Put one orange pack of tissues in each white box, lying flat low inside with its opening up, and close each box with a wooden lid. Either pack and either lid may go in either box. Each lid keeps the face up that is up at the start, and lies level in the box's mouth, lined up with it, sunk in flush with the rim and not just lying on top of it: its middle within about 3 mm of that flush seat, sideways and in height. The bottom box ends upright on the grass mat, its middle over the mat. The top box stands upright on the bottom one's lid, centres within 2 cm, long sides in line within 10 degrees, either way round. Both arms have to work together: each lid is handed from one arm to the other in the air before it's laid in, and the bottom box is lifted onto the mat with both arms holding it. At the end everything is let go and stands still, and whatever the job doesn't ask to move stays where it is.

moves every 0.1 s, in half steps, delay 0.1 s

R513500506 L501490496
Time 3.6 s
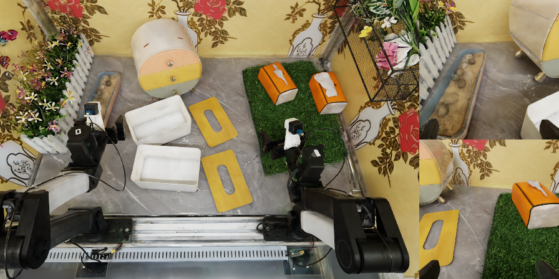C563 R558679355469518593595505530095 L416679362495530595600506504094

R527502514500504500500 L505478491
R551502525499506498500 L510460480498500499500
R560492536503504497500 L514442473496500499500
R555478541509500496500 L514448473
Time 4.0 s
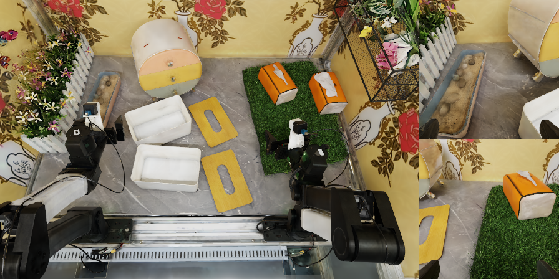C563 R564683356475523594597507525095 L417675360495529596600506503094

R552476542509496496500 L515470461486500498500
R554478543510496495500 L519496449478498498500
R561478542510498495500 L520504443474498497500
R562480545508498494500 L522504438476498497500
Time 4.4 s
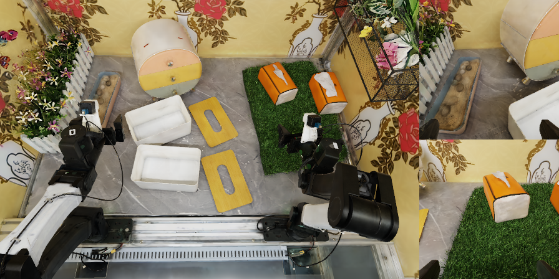C563 R576683362480523595598507519095 L422667355498530595600505500094

R563482543508498494500 L519512435475496499500
R563484543506498493500 L519520433475496499500
R565492543504498493500 L518524430475494499500
R565494543502500494500 L516522430475494499500
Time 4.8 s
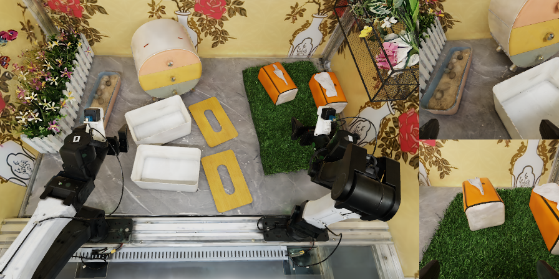C563 R588682368484522596599505515095 L428666345502538593600504496094

R563500541 L512518430478492498500
R565504541499500498500 L508516429480490498500
R567506542497502497500 L508518429479488500500
R563508541497502497500 L503518432479488500500
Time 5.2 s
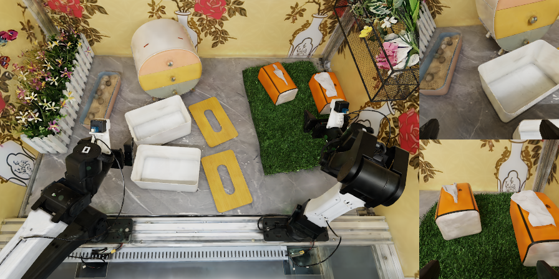C563 R599681374487521597599503513095 L433667336506544589600502492094

R563506543497502497500 L502514428481486501500
R563510543496502499500 L498512427482484499500
R552512536496502501500 L493508436485484500500
R542512529496502501500 L482508447487478502500
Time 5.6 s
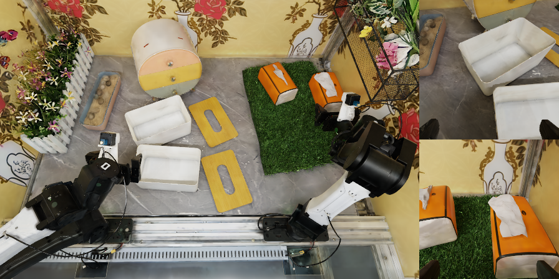C563 R612682382492522597600501508095 L442670323513555583599500485094

R531510523 L475508457491476504500
R527510522496500501500 L479504463493478504500
R526508520 L477500471498480501500
R520508516 L475496478499480502500
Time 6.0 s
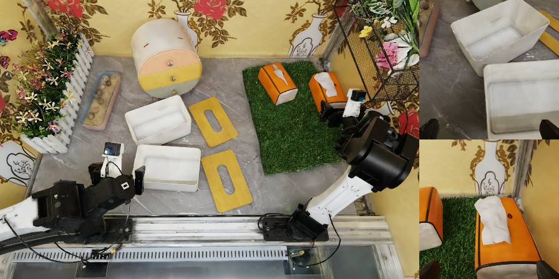C563 R617682386494523597600501506095 L444672315511562578599499487094

R514508510 L474494488502482501500
R512508510498500499500 L475490493504484501500
R512508510 L479490494504488501500
R515508513 L486490492503492503500
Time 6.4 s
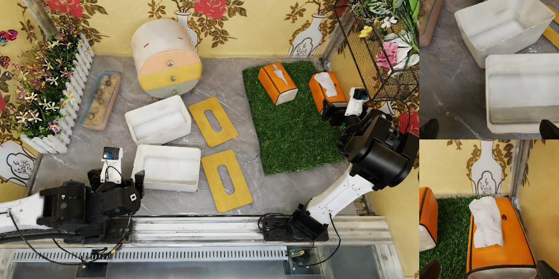C563 R619683387494523597600501505095 L444673312509564576600497491094

R518504516 L488490490503492505500
R517504513 L488490492505492505500
R512504510 L484488499507492506500
R507506506 L480486505507492504500
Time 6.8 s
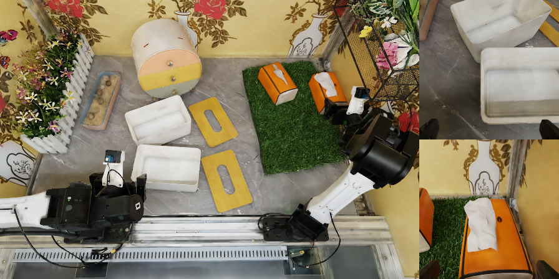C563 R621683388495523597600501505095 L446674309509566575600496491094

R505508505 L479484509509494505500
R505506505 L481484507509496505500
R505506505 L481484507509496505500
R503504503 L484486506507498504500
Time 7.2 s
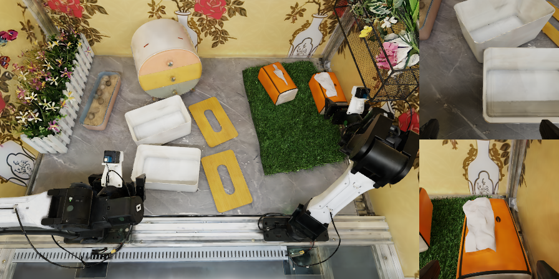C563 R622683389495524597600501505095 L445673309507565576600497493094

L488490505505498504500
L493496502
hold
hold
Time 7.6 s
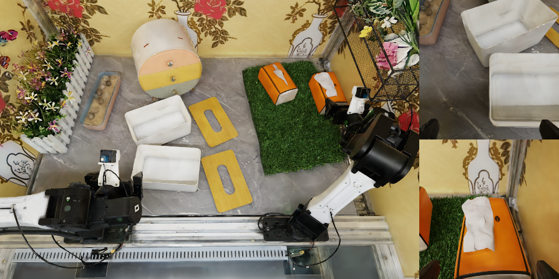C563 R622683389494524597600501506095 L443672310505563577600498495094

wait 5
R500502506498500499500
R501506513496498499500
R501512525494494498500
R501520534492490500500
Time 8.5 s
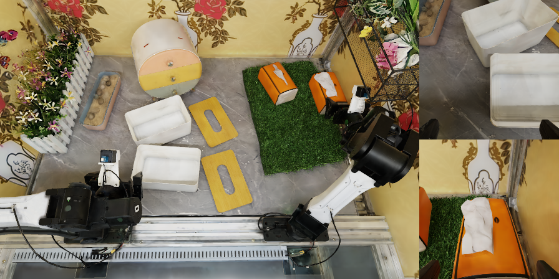C563 R623684390494524597600500506095 L443672310505563578600499495094

R499530541487488501500
R492536543484486499500
R484544543479488500500
R479546538477492500500
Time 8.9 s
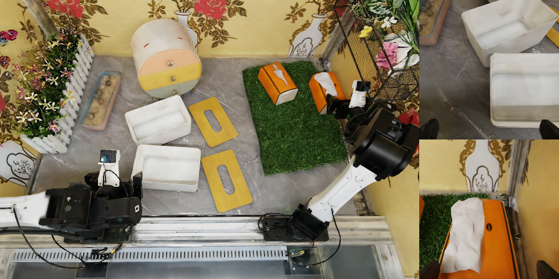C563 R625686397490529595599499510095 L443672310505563578600499495094

R480544526477496500500
R486542519479500500500
R492536514480502498500
R496532515482502499500
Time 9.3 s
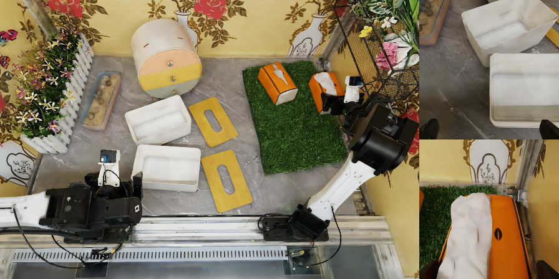C563 R623691402487537592599500514095 L443672310505563578600499495094

R494528513484502498500
R494528513486502498500
R495530511486504498500
R497528512486504498500
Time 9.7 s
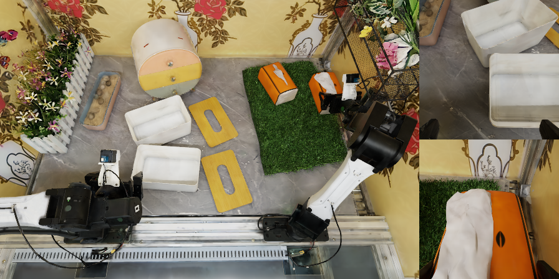C563 R622693404486542590599501515095 L443672310505563578600498495094

R498524508488504499500
R498518506492502498500
R499512502494502498500
R498510501494502498463
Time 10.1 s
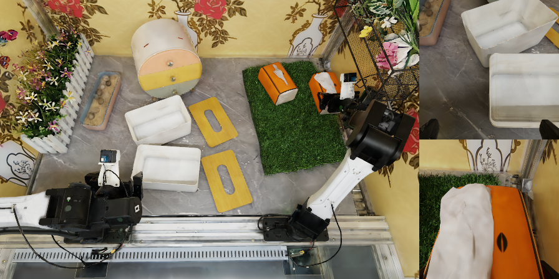C563 R622696406487545588599501514095 L443672310505563578600498495094

R498510501496502499463
R502508501497504497476
R500508500497504497480
R500508500496502499480
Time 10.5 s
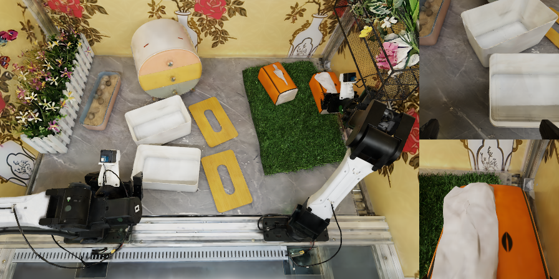C563 R622696406486546588599502515078 L443672310505563578600498495094

R500508500498502499480
R500508500
R500506500
R501506498
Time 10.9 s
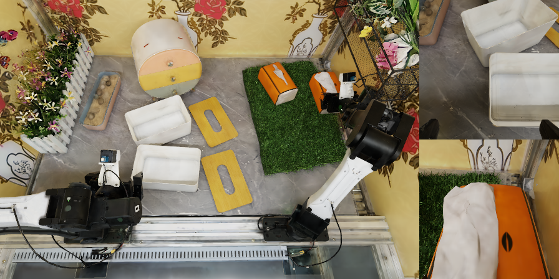C563 R621696406487546588599501515078 L443672310505563578600498495094

R501506498
R501506498
R501506498
R501506498
R501506498
R501506498
R501506498
R501504498
R501504498
R501504498
R501504498
R501504498
R501504498
R501504498
R499500498
R497496495
R494488484
R490480470
R483478441
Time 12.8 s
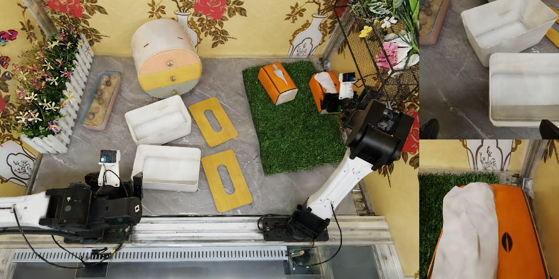C563 R622696406487546588599501514078 L443672310505563578600498495094

R476478416
R470480415497496503490
R470480415497494503490
R466478413499492502490
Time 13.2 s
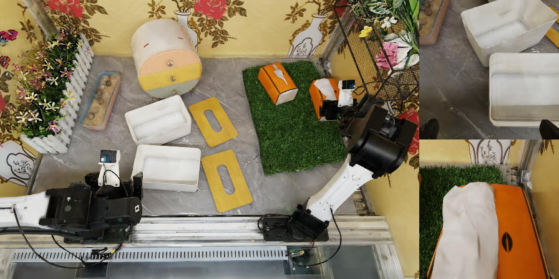C563 R619695396491547588599499510078 L443672310505563578600498495094

R460478406501490502490
R465478427501490502490
R455474433503488503490
R446470435503486503490
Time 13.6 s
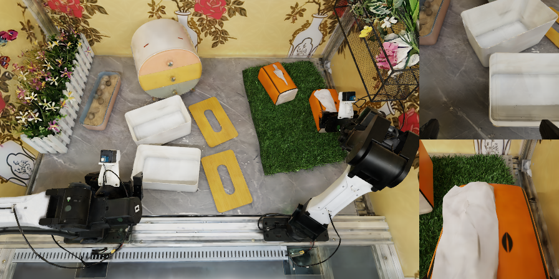C563 R616695383493548587600499509078 L443672310505563578600498495094

R433468421503484503490
R444468442503484503490
R435462450506478502490
R425456456506472502490
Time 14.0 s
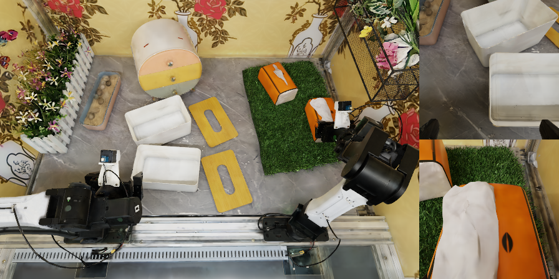C563 R610695373492550586600499509078 L443672310505563578600498495094

R409452447506468502490
R424452460508472502490
R419446469510468501490
R412440475511464499490
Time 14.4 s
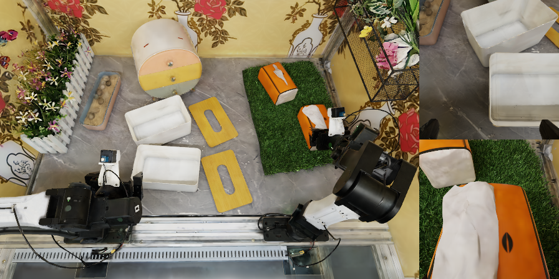C563 R602694364487554583599500515078 L443672310505563578600498495094

R398434471511460497490
R415436478513466499490
R414438480513466499490
R410440479512466501490
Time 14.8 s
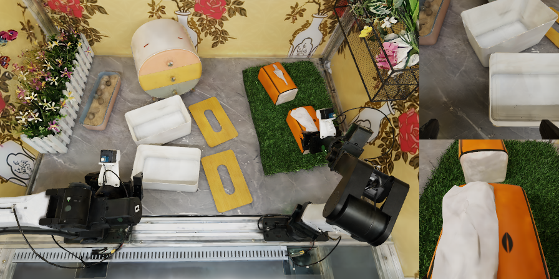C563 R591691360478556580596499527078 L443672310505563578600498495094

R397436475512462501490
R416440480512468501490
R419440479512470501490
R413444475510468503490
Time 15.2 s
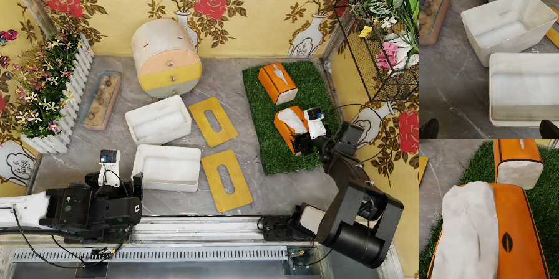C563 R580687357469557576592498539078 L443672310505563578600498495094

R403438474510466501490
R423442480510472501490
R426442481510474501490
R424438481510474501490
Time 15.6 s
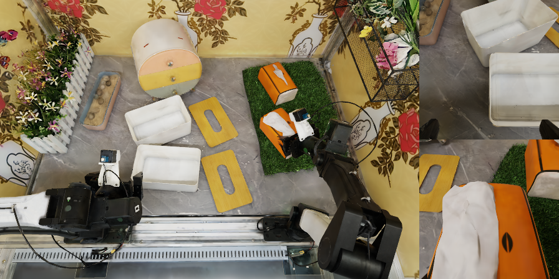C563 R568684353460558571586498550078 L443672310505563578600498495094

R410428481512470501490
R429424488514476502490
R432422491513478504490
R427422487513478504490
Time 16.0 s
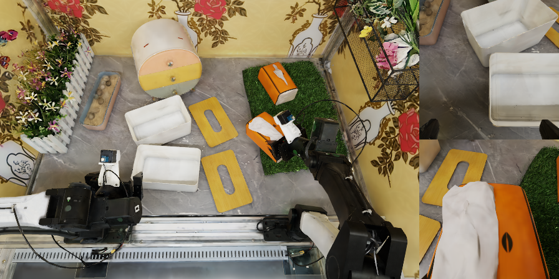C563 R556683348453562562578498562078 L443672310505563578600498495094

R411420483513474506490
R427422487514478508490
R430422488514482508490
R427420487512480508490
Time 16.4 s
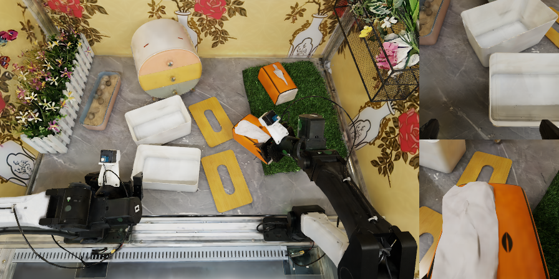C563 R545680345447565555570497571078 L443672310505563578600498495094

R411414483512476508490
R428416490514480510490
R430422490511482512490
R425430485509480511490
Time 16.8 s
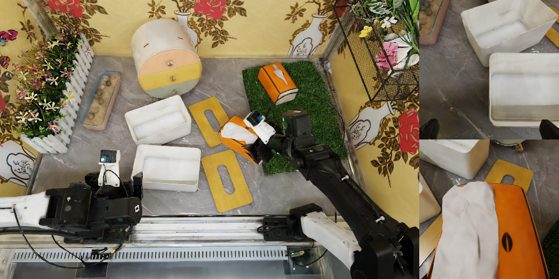C563 R534676342443566548562496579078 L443672310505563577600498495094

R410424481507476510490
R423424484511480513490
R425422487511482513490
R421426484509480513490
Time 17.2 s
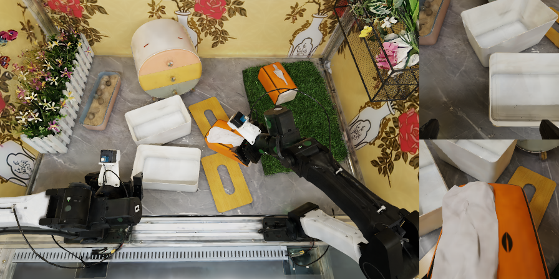C563 R523674338439569540553497585078 L443672310505563577600498495094

R406424479507476512490
R421426484508480515490
R424428482508480517490
R419430479506478516490
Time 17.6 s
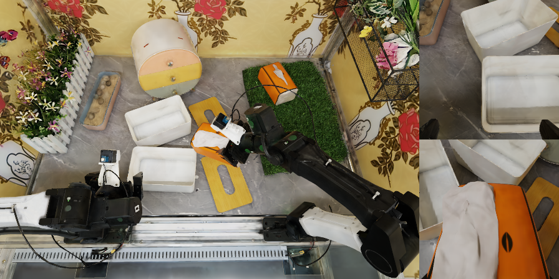C563 R513672336438571534544496590078 L443672310505563577600498495094

R402428472504472516490
R415428476505476518490
R418430474505478520490
R414432473503476520490
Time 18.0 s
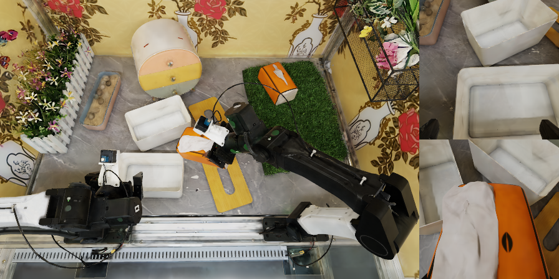C563 R501672332437573525534497594078 L443672310505563577600498495094

R398432471501472519490
R413430475503476520490
R418432473500476521490
R425432472500478521490
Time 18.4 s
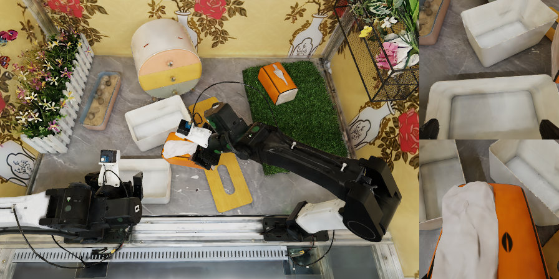C563 R490672330436575518524497597078 L443672310505563577600498495094

R421432471500476521490
R425432470500476521490
R441432473500480521490
R449430475500482521490
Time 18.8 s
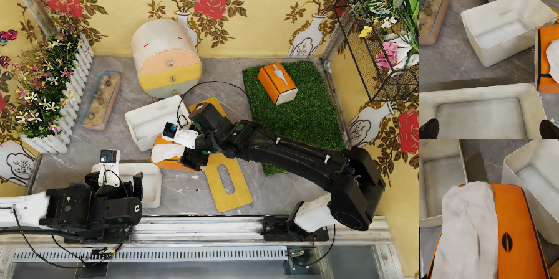C563 R481672328436576513518498598078 L443672310505563577600498495094

R455432475498482522490
R455432477498482522490
R457432477498482522490
R457432475500482523490
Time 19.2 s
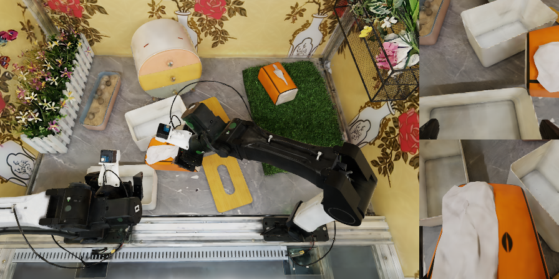C563 R478672327436576511515499599078 L443672310505563577600498495094

R458430473500482523490
R462430474500482523490
R463430477500482523490
R467430478500484523490
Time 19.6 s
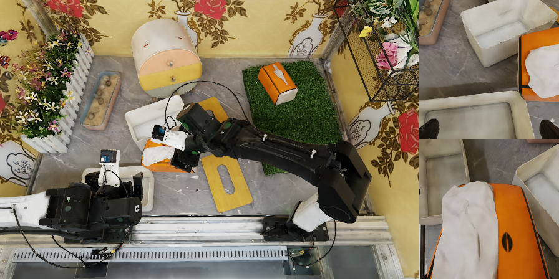C563 R475672326436576509513499599078 L443672310505563577600498495094

R469430479500484523490
R471430477500486523490
R473430480500486523490
R474430480500486523490
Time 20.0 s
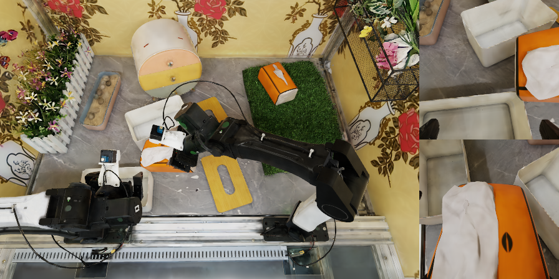C563 R474672326436577508512499599078 L443672310505563577600498495094

R474430480500486523490
R474430480500486523490
R478436483498488522490
R484450483499490518490
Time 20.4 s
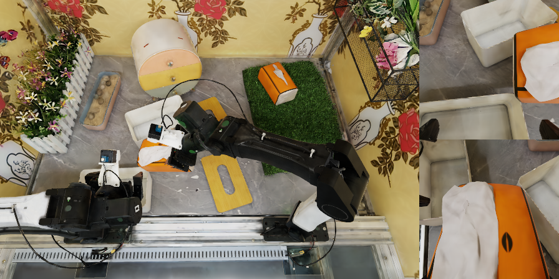C563 R472669325434575506509500600078 L443672310505563577600498495094

R493464490501494513490
R497474497502498509490
R498484501
R499494504
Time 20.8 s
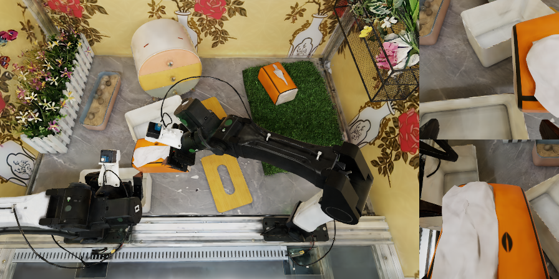C563 R471665323429571503506501600078 L443672310505563577600498495094

R498498506
R501500504
R501500504
R501502504
R501502504
R501502504
R501502504
hold
R501502504
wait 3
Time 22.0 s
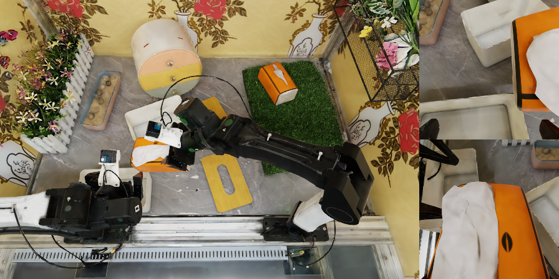C563 R471664323428570503505501600078 L443672310505563577600498495094

hold
hold
R507502498 L499500502500500500490
R513500498 L497500503498500499490
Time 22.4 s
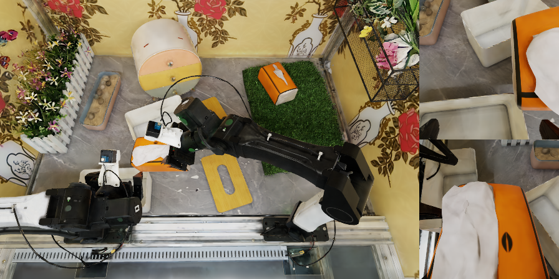C563 R471664323428570504506500600078 L443672310505563577600498495092

R530498496 L486498513492498500473
R548496493 L476498518484498499478
R565498490 L466498526475498499468
R573506483497496495490 L467498528469506499479
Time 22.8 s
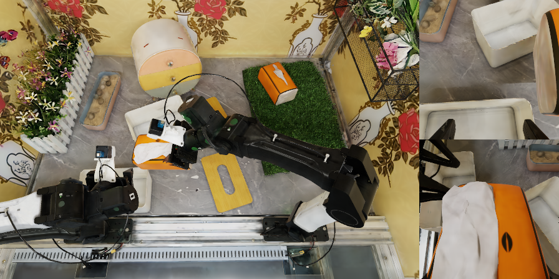C563 R473661324427568506507498600078 L438672312499566575600499502058

R573514477493494494490 L471496527465514498473
R572518473492494491490 L480490526464522494483
R566522471490492491490 L488486520468528489491
R562522472490492491490 L489488516470530487500
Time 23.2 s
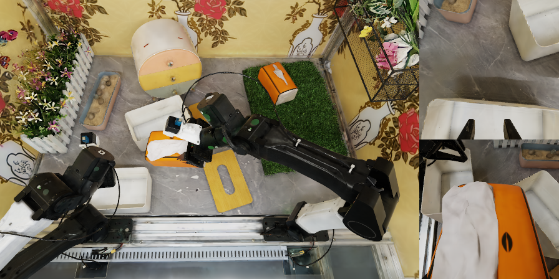C563 R483658324426567509509497600078 L425675316489581558599503515027

R545524473490492493490 L486494506472530488500
R534528474490492493490 L479494500474526488500
R522530475490492493490 L476496491474524490500
R515530475490494493490 L470496487475520493500
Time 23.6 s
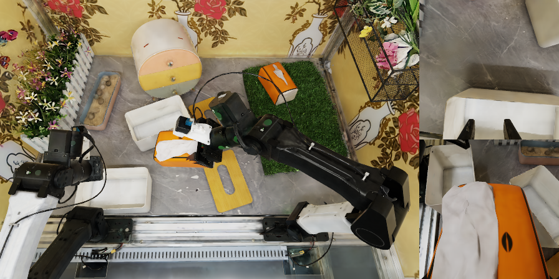C563 R488656324426567508508496600078 L417677315493591541599502514027

R515530477490494493490 L467498484479518494500
R512528479490494493490 L467496484485516494500
R512528479491496493490 L477492491493516496500
R511524482491496495490 L482488497499516496500
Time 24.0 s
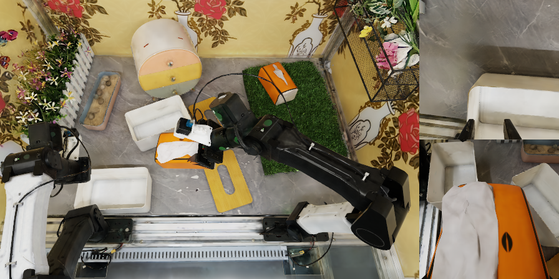C563 R489658323427568507507498600078 L409679311495597525599502513027

R508514488495498496490 L483488501505514497500
R502504494 L480488503507510498500
L484486506509510498500
L493486510509510498500
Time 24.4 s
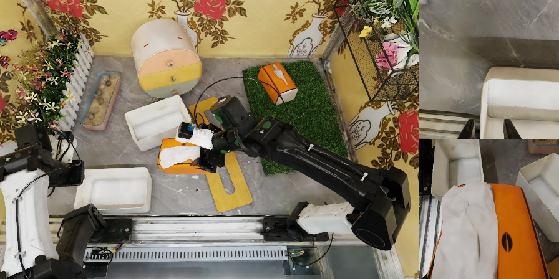C563 R490660321429570504506501600078 L406680308496597522599502511027

L493488510509508498500
L493488510509506498500
L488490507509504498500
L490490507509504496500
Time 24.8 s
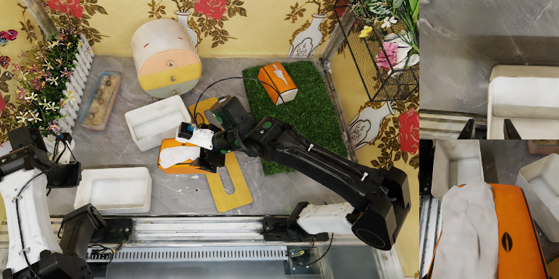C563 R490660321429570504506501600078 L404680307496598522600502509027

L493490510509506496500
L499490512509506496500
L502490515509506498500
L502490515509504498500
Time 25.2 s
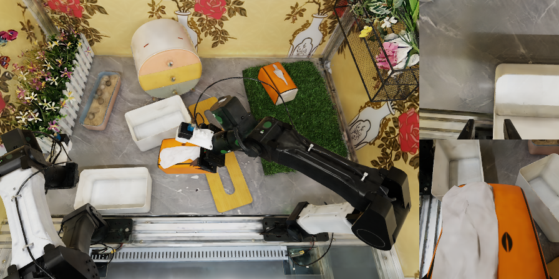C563 R490660321429570504506501600078 L402680307496598522600502508027

L502490515509502498500
L502490513509502498500
L501490513509502498500
L499490512508502500500
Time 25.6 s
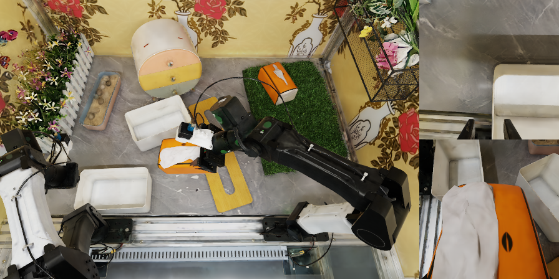C563 R490660321429570504506501600078 L403680307498597522600501507027

L497492510
L496492507
L496494505
L497496503
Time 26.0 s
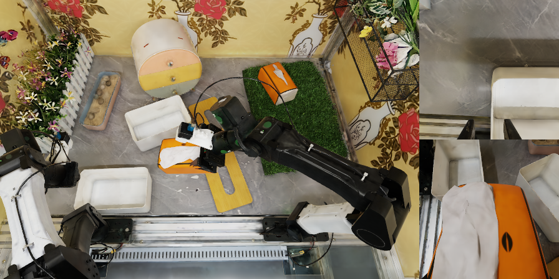C563 R490660321429570504506501600078 L403680308498597524600500506027

hold
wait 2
L501504498499500498500
L500508500
L504520501500500494500
